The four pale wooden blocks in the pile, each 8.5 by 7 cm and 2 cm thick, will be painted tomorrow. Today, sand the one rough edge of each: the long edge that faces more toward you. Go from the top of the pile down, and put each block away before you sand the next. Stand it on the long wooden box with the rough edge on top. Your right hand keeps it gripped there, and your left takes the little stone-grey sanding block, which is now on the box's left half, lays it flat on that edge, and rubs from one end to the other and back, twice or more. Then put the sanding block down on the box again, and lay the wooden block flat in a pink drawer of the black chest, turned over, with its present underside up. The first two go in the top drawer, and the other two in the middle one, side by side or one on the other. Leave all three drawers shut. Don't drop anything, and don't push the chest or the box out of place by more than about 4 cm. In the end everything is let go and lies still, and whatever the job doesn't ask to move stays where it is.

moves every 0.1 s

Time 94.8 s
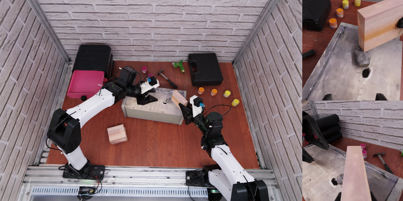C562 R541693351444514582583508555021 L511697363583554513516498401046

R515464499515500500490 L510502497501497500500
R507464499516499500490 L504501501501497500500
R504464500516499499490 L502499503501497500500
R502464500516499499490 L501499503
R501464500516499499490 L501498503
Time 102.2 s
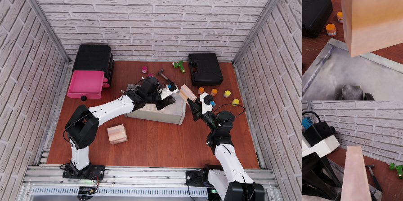C562 R549684353444504583583501556021 L532706362581554522527499404022

L484482497499497501490
R498499502501501501490 L473472498500491501490
R495498505502502501490 L462464500501486500490
R484499510 L452462501501480500490
R475500513503501501490 L446467503500477500490
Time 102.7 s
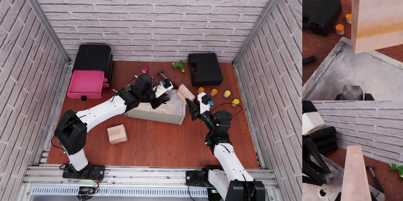C562 R546686354443504582582501557021 L523696362578554531537499407022

R468501514503500501490 L444476502499476502490
R466498514504500501490 L443481502498475502490
R465493512505500501490 L446482501498476502490
R464491511506500502490 L448482500498478502490
R464492508506500502490 L459485500499483501490
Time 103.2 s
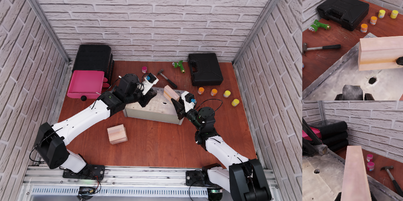C562 R529691357438507578578501562021 L506685363569553549559500419022

R463494506506500503490 L469490499500488501490
R465496502506500503490 L479498499499492501490
R468496501506500503490 L485503498499494502490
R479497501506501504490 L488504499499495501490
R487498501507501504490 L489503498499496501490
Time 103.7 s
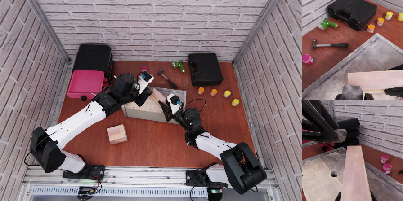C562 R515695356434507575575500566021 L502683363566553553563500422022

R494501502506502504490 L490502498499496501490
R497506500504502503490 L490500498500496501490
R498510497502501502490 L491500499500497500490
R500513496 L494499499
R500509497 L497500501
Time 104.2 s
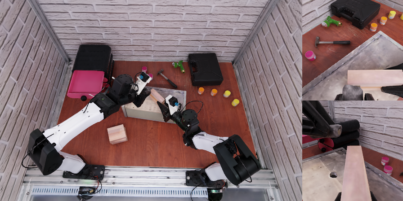C562 R514698357434504575575499566021 L500683362564554555565500424022

R500507497
R500508497
R500508497
R500508497
R500508497
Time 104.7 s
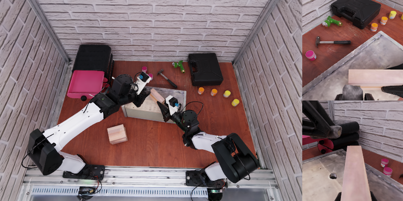C562 R514697357435502576576499565021 L500684362564554555566500425022

R500508497
R500508497497500499490
R500508497496500499490
R500508498496499499490
R500508498496499499490
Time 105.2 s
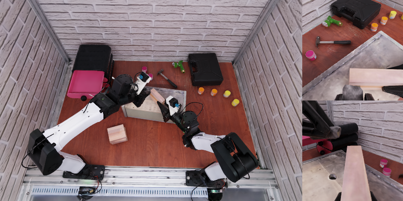C562 R514697356436501576576499564021 L500684362564554555566500425022

R500508498497499498490
R500508498497499498490
R500508498497499498490 L504500503
R500507498497499498490 L508501506501501500490
R500507498497499498490 L515503513501502500490
R500507498497499498490 L522503519501503499490
R500507499 L522501519502503499490
